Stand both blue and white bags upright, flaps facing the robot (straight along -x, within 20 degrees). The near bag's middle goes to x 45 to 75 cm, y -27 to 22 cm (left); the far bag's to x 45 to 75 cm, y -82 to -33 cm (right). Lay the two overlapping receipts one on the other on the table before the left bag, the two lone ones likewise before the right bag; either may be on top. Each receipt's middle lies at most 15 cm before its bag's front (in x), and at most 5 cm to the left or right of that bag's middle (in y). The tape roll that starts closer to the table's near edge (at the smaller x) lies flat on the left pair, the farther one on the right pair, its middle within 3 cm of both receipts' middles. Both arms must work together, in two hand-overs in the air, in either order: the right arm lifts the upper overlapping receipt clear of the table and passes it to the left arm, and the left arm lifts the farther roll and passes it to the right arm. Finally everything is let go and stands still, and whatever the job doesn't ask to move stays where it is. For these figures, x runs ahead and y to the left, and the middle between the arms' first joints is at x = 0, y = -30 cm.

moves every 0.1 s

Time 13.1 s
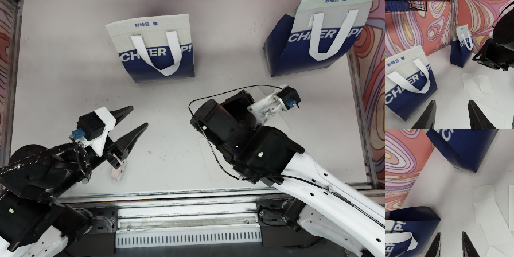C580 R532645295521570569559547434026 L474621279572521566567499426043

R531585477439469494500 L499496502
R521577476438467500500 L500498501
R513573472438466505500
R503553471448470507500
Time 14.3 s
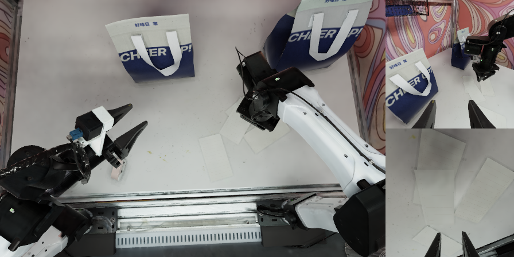C580 R542674288504600498584496447026 L473620279572519567568500427043

R503501495497499499500
R502500498
R501500500
hold
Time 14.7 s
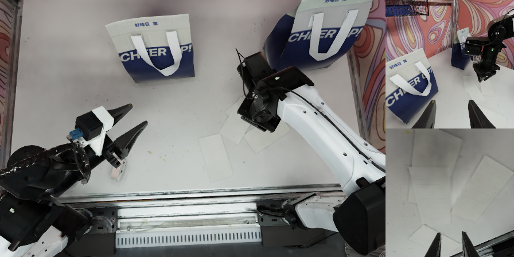C580 R542674287505600496585494447026 L473620279572519567568500427043

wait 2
R500510500 L504511497
R500520499 L508522495
R500531498 L513532493
R500539497 L515532494
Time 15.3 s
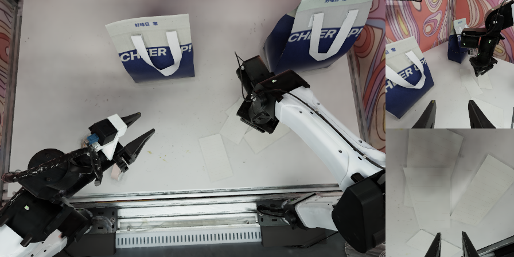C580 R543679286505600495585493448026 L477631276573524564566498425043

R499541499 L515528496504497497500
R498529502 L510512501505496496500
R498523504503500501500 L509510502506495496500
R497519504503500501500 L511511502506496495500
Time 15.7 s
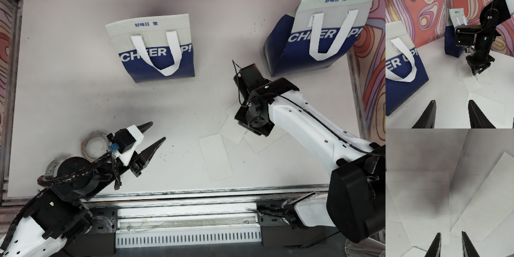C580 R543687285505600494585492448026 L480641274573525563566499425043

R499522501 L515523498505497496500
R500518499 L510513500505497495500
R500516499 L510507501506496494500
R499513499 L509500502507496492500
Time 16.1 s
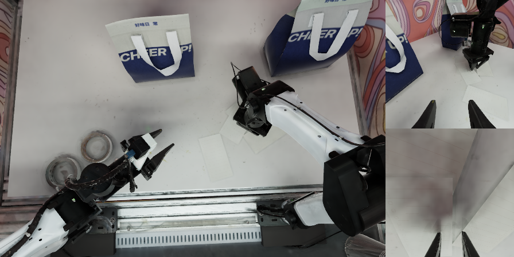C580 R542692286505600496585494448026 L485653272573526563565500424043

R500514498 L511503501506496493500
R501513496 L509505501504496494500
R501512497 L508499502505496494500
R501512497 L506494503505497493500
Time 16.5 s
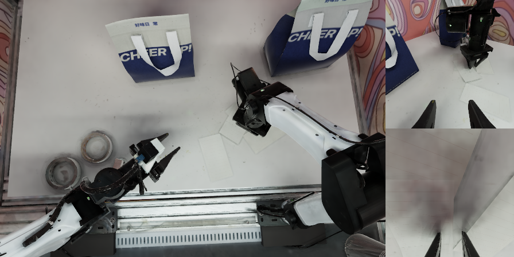C580 R542693286505600496585494448026 L488660270573526564566501425043

R501512496 L505494503505497494500
R501512496 L504495503504497494500
R501512496 L504496501503498495500
R501512497 L504497501503498496500
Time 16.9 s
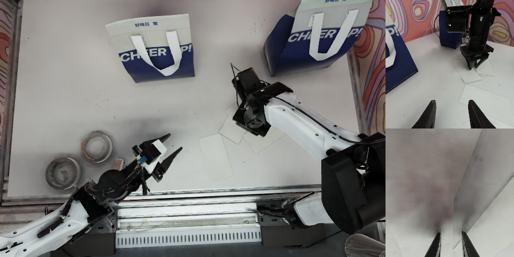C580 R542693286505600496585494448026 L489661270573523565566501425043

R501512496 L504497501503498496500
R501512496 L504498501502498497500
R501513496500500500474 L502497501502498497500
R501512496500500500474 L501494502502498497500
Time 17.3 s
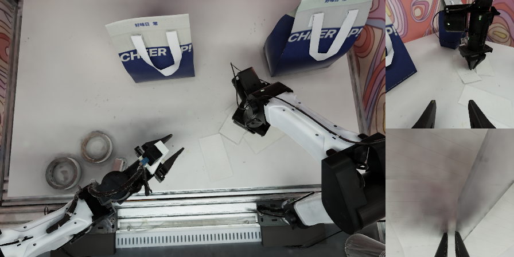C580 R542693287503600497585495448009 L490662270573522565567501426043

R504512494499500498490 L500494502502499497500
R502512495499500499492 L500496502
R502512495499500499492 L500497501
R502512495499500499492 L500498502
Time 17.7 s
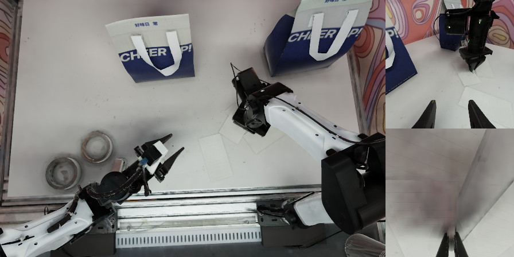C580 R542693287504600497585495448008 L490661270573520566567501426043

R502512495 L500498502
R502512495
R502512495
R502512495
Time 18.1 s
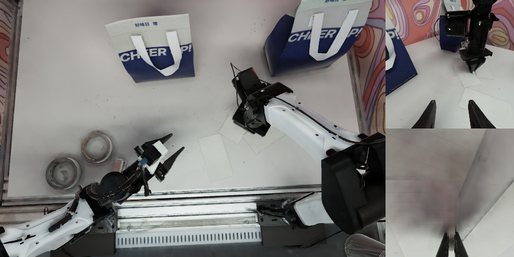C580 R542693287504600497585495448008 L490661270573519566567500426043

R503512495
R502512495
R502512495
R502512495
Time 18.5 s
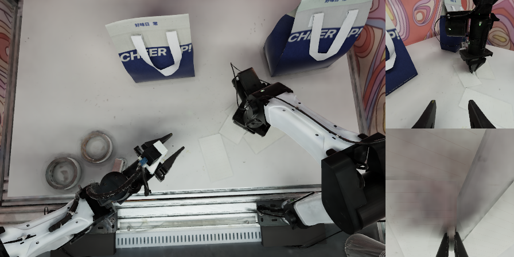C580 R542693287504600497585495448008 L490661271573519566567500426043

R502512495
R502512495
R502512495
R503512495
R502512495
R502512495
R502512495
R501505496
R500498496
R498480498
R496463500
R490448502500502499492
